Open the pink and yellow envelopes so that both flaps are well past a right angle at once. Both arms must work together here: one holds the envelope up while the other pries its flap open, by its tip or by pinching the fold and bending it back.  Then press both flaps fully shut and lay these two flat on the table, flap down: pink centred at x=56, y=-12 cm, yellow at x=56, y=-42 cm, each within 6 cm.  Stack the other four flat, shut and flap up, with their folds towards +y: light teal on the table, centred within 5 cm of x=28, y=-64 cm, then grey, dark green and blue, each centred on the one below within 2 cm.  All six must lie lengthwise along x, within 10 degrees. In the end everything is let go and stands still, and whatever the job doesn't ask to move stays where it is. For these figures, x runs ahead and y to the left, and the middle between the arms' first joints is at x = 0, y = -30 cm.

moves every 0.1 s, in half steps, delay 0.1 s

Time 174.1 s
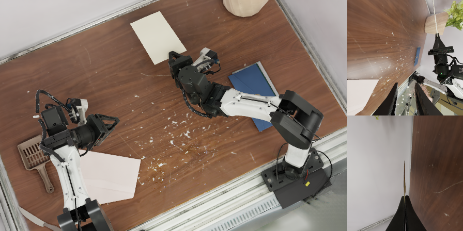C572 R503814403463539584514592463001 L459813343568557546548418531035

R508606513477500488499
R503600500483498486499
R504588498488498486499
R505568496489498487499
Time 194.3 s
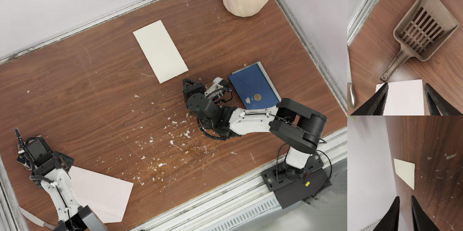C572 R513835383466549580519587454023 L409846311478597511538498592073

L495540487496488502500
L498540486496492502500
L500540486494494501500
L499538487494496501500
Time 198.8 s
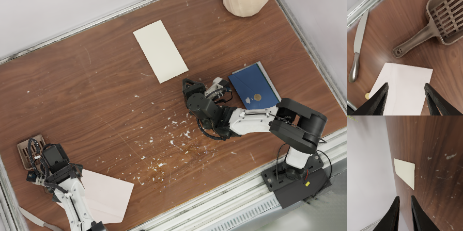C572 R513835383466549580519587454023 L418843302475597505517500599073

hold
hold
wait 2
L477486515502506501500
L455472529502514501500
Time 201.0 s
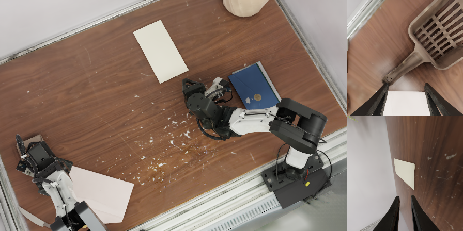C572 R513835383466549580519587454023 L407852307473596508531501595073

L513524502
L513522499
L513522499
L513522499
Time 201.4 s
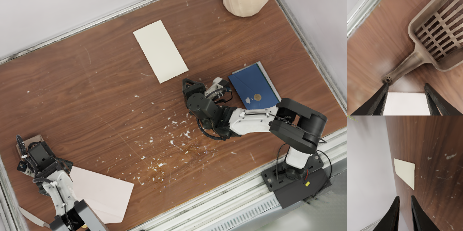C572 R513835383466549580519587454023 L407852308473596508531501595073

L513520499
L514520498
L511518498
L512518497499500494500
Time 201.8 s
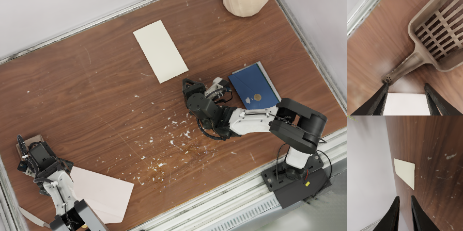C572 R513835383466549580519587454023 L407852308473596508531501595073

L512518497499500494500
L511518498500500493500
L512518497500500493500
L512518497500500493500
L512518497500500493500
L512518497500500493500
L512518497500500493500
L512518497500500493500
L517506497500500493500
L520496497500500493500
L529498491500496493500
L537498487500490493500
L546498477502484494500
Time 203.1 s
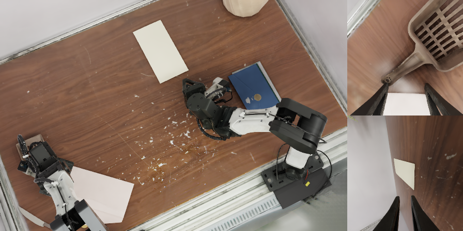C572 R513835383466549580519587454023 L409853308473596508531501595073

L549498466502480494500
L546496459501476496500
L545494458500474497500
L542492459500470497500
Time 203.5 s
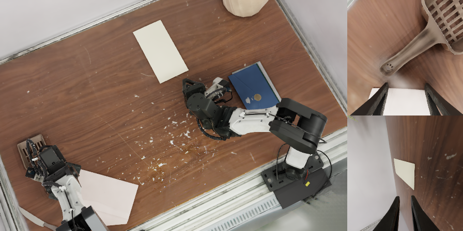C572 R513835383466549580519587454023 L416853303475597507523499597073

L540492457498468499500
L527492465498472499500
L516492474499478502500
L500478483499484502500
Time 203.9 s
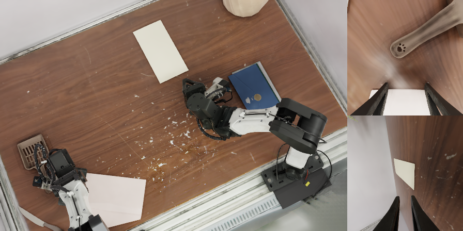C572 R513835383466549580519587454023 L421853300476597504512499599073

L492462487498490503500
L485442490498492503500
L477424498501494506500
L478436496501494506500
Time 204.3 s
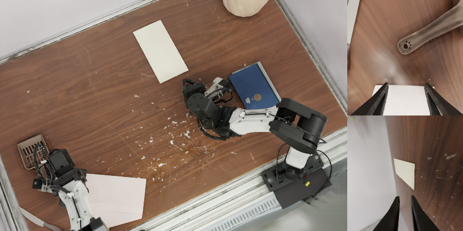C572 R513835383466549580519587454023 L420849299476597503509499600073

L487458491
L496478485
L497482488
L493482493
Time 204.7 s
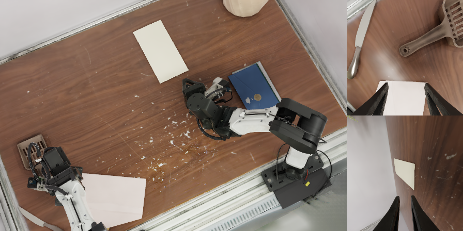C572 R513835383466549580519587454023 L419846298476597502508500600073

L491482499
L492484501
L494492501
hold
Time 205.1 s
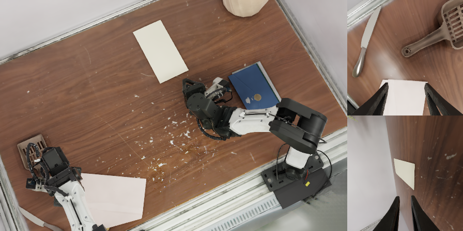C572 R513835383466549580519587454023 L418843298474597502507500600073

hold
hold
hold
L517494476493510493481
L533488450485518487481
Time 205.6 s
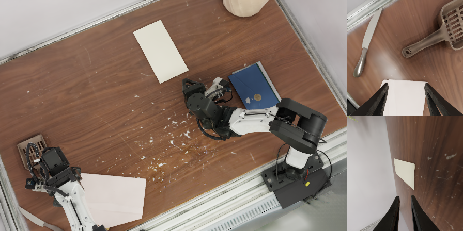C572 R513835383466549580519587454023 L418843297474597501509501600060

L539486442483520483489
L552494431476524478480
L561506421473526473480
L561512425473524473489
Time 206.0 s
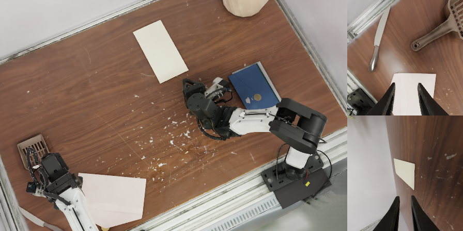C572 R513835383466549580519587454023 L422839290479598496518508598035

L564518418471526472480
L566522414470526469481
L563524419472524470489
L559532424474524471483
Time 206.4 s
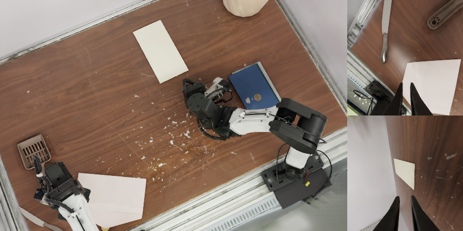C572 R513835383466549580519587454023 L429841279487598486530517594016

L554538435476522475484
L549542442477520477500
L537530458484514481500
L526530477490508486500
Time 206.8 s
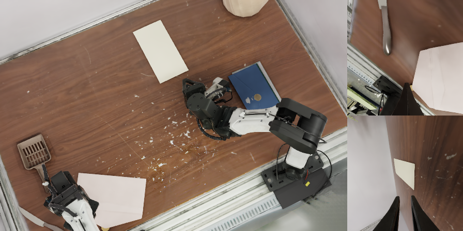C572 R513835383466549580519587454023 L435845271494597477541524588000

L519532487494504491500
L517538490496502492500
L515532493496500492500
L510528497497500493500
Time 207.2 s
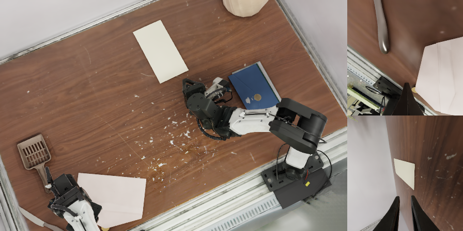C572 R513835383466549580519587454023 L436849269495597475543525587000

L510528497499500494500
L512530497497500493500
L513530495497500493500
L512528497497500493500
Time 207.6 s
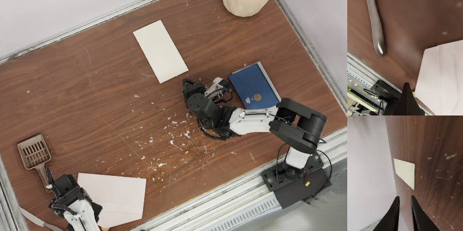C572 R513835383466549580519587454023 L435851270495597475543524587000

L513524495499500494500
L513520495497500493500
L513516495497500493500
L512514494497500493500
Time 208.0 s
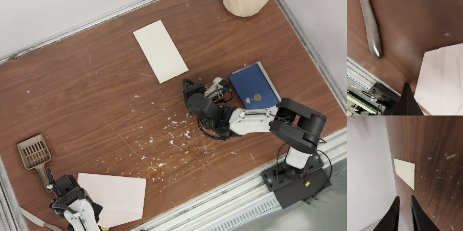C572 R513835383466549580519587454023 L435853270495597476543524587000

L513512492497500493500
L516512492497500493500
L515510493497500493500
L510508497
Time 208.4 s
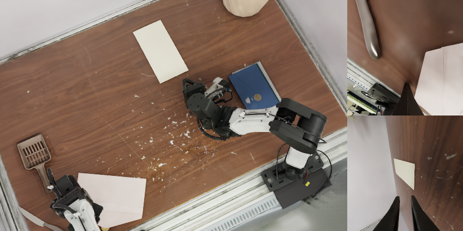C572 R513835383466549580519587454023 L436854269496597475543524587000

L507504497
L507504497
L507504497
L507504497
L507504497
L507504497
L507504497
L507504497
L507504497
L507504497
L509500504
L511496508
L515496520499502494500
L518498533499504494500
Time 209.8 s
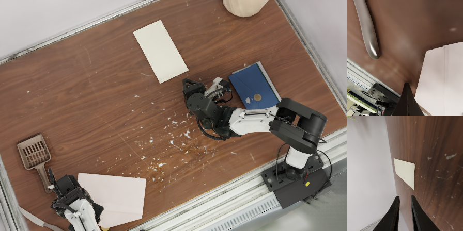C572 R513835383466549580519587454023 L437853270496596473546526585000

L516498546500508493500
L512498555505510493500
L509498563507512493500
L506498568509512494500
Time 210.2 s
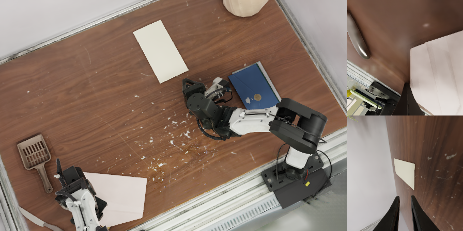C572 R513835383466549580519587454023 L439853275497595470554527580000

L504498570511514495500
L503498571511516495500
L504498570511518495500
L502498570509518494500
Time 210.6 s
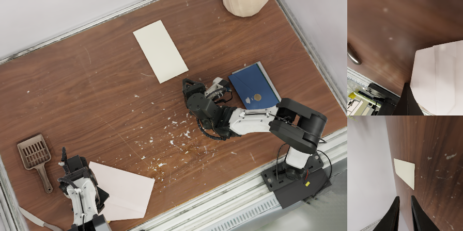C572 R513835383466549580519587454023 L439853281497595470560525576000

L503498568509520494500
L503498568509520494500
L504498570509522494500
L504498570509522494500
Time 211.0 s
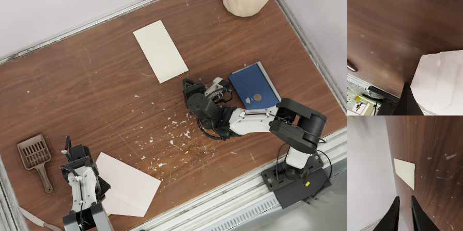C572 R513835383466549580519587454023 L440853289498596471568523570000

L505498572507522493500
L506498573507522493500
L504500567506522495500
L505500558506522495500
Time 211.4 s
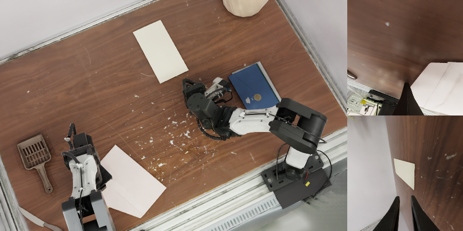C572 R513835383466549580519587454023 L441853298498596472576520562000

L504500540505516496500
L502500528507510497500
L494470515507506497500
L485438507506504499500
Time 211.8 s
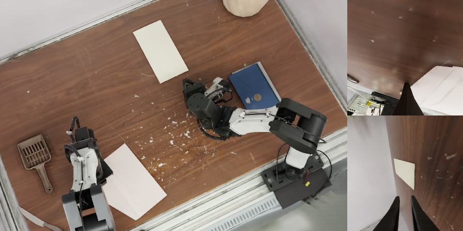C572 R513835383466549580519587454023 L441853300498596472580519558000

L483426503506504499500
L486424492
L493446485
L499468484
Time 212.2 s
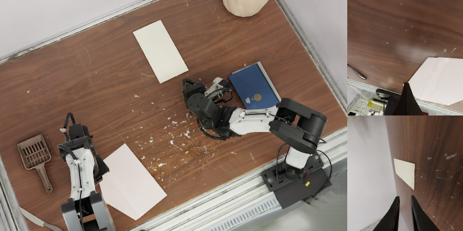C572 R513835383466549580519587454023 L439845302498597475580516557000

L500480490
L498482496
L496482499
L496482499
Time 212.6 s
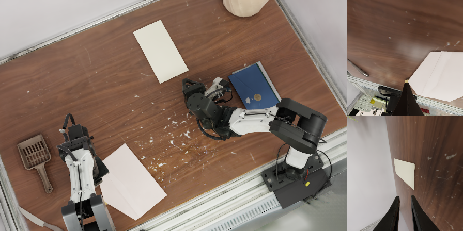C572 R513835383466549580519587454023 L439844300499596473581517556000

L496484502
L497488500
L497494500
hold
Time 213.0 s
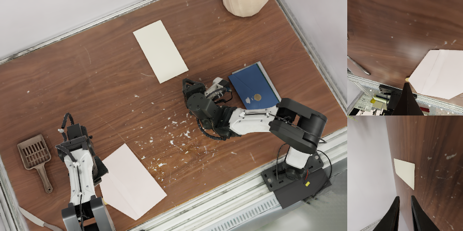C572 R513835383466549580519587454023 L439842300498597474581516556000

hold
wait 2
R492500484497486490500 L501492496513498489514
R483498468494474481500 L503484490525496479506
R472496446493462473500 L508482481535496468500
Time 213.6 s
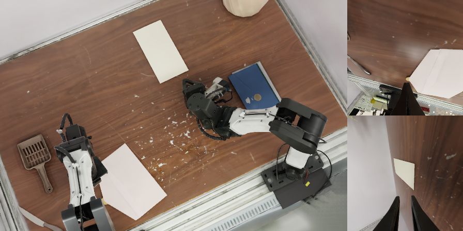C572 R513837381464553577525585454023 L437840299503598481580509560005

R461486430492454470500 L518488478538498464500
R455480426492450470500 L527498480539502459500
R459484427492450467500 L527504483541504456500
R467492430491452464500 L528508485544506455505
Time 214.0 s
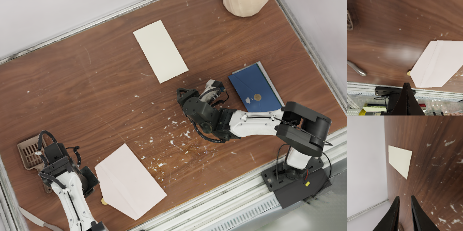C572 R507835372457560568544579458023 L438837294517598497577489563002

R471496427492450463500 L528510488546506457505
R472496426492450463500 L529512491547508458505
R472494426491450464500 L527510493549508459500
R472492426491450464500 L526514494552508458500
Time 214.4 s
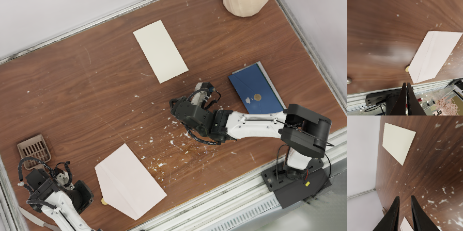C572 R502835363454570555565569467023 L439838288536592515570463561005

R475496425491450464500 L526516494552506458500
R477504425491450461500 L530524497553506457500
R480516424490450459500 L528526498553506457500
R481522423490450456500 L528524503555506458500
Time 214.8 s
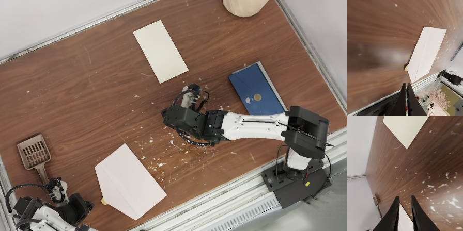C572 R495832353453577543579558482023 L440842285552578534559438553005

R486522423490450456500 L525520506555504461500
R487518422489450457500 L522510511543504471500
R489516423489450457500 L521500512532502483500
R490518424489450457500 L518492516521502491500
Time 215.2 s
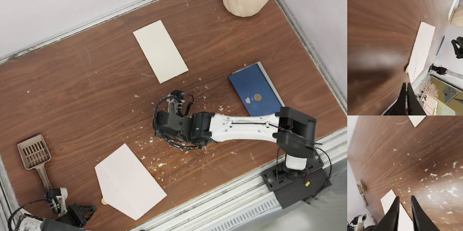C572 R490834344459586530590543499023 L440846284562563546549423540005

R491520423489450457500 L518492513516498492500
R496522423490450456500 L519492511511498488500
R499522423490450456500 L520494510508496489500
R500522424490450456500 L517494507505496489500
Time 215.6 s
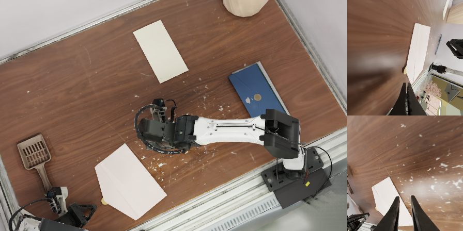C572 R484835334469593518594528520023 L441845285563561549550420535005

R502522425490450456500 L514496505503498492500
R504524429489452457500 L506498502
R509524435489458460500 L502498501
R516524443491464464500
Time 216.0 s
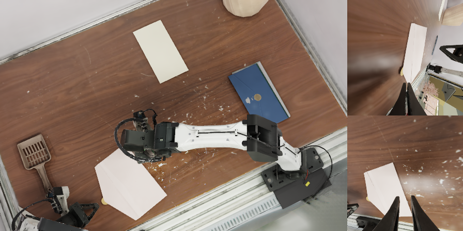C572 R479838323482598509590513541023 L442845285564558551546418534005

R525518459494474471500
R524516466494478474500
R521512471495480477500
R513512472494480478500
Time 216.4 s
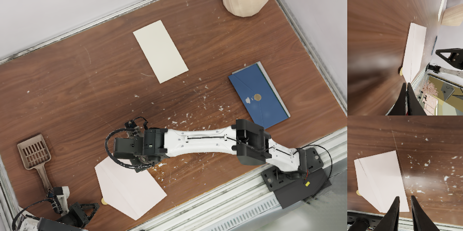C572 R478839320489599506586507550023 L443845285564557551546418534005

R515514469494482478500
R518514468494482478500
R519514470495482479500
R520512475496486482500
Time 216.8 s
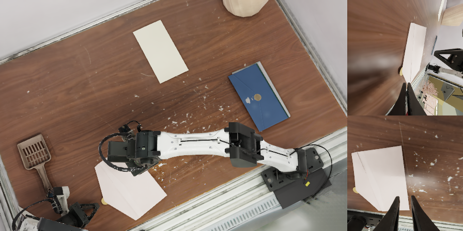C572 R477840317493600504583503555023 L443845285564557551546418534005

R520510480494486484500
R520510482494488484500
R518508486496490485500
R518508486495492487500
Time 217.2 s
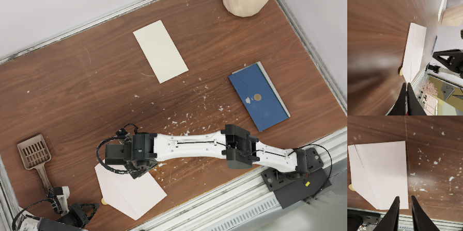C572 R477841316497600503580501559023 L443845285564557551546418534005

R519506487497494488500
R519506487495496489500
R519506487497496490500
R517506487497496490500
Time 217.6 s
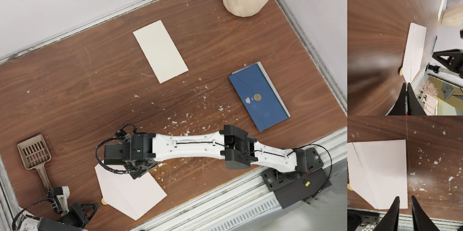C572 R478841315498600503580500560023 L443845285564557551546418534005

R515506489497496493500
R510504493499498494500
R505502496
R504502501
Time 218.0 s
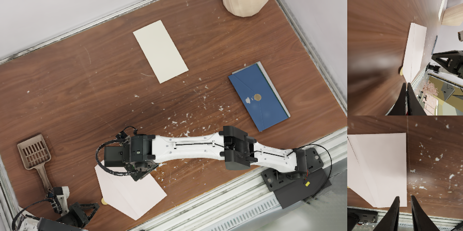C572 R479842314501600502579498561023 L442845285564558550546418534005

hold
hold
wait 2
R499512504499500502495 L502502501
R499524509499498502495 L502506501
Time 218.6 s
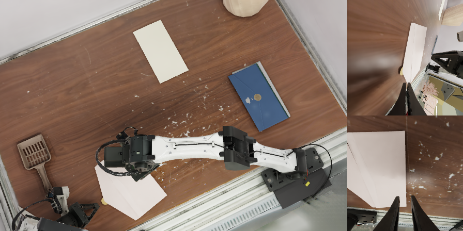C572 R480843314502600502579497562020 L442845285564558550546418535005

R502540511500498500491 L503508502
R500542514499496502494 L503510502
R496540512 L503514502500498500500
R493536510 L505516503
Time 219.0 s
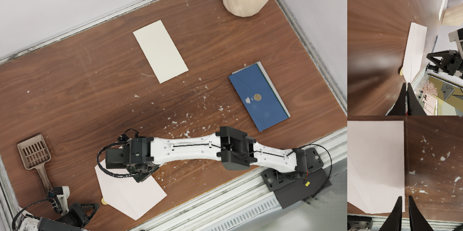C572 R481849314504600501577496564013 L442845285564558550546418535005

R490530510 L506518502
R490526510 L508518503
R493520510 L507518505
R497518510 L507518505
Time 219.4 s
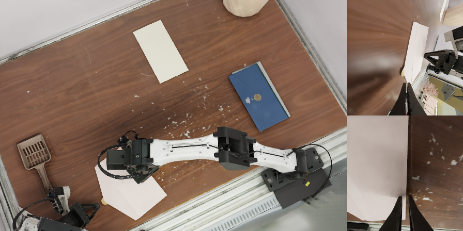C572 R480853314502600501577498564013 L443846285564558550546419535005

R500514510 L507518505
R500510510 L507516505
R503510510501502498493 L507514505504496498500
R503508510501502498493 L504512505
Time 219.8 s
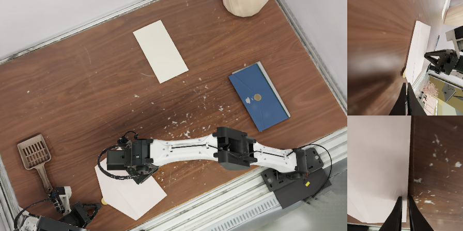C572 R479853314501600501577498564009 L443848285564559549547419536005

R503508510501502498491 L505510506
R503508510 L505510506
R503508510 L520510520
R503508507 L536510533
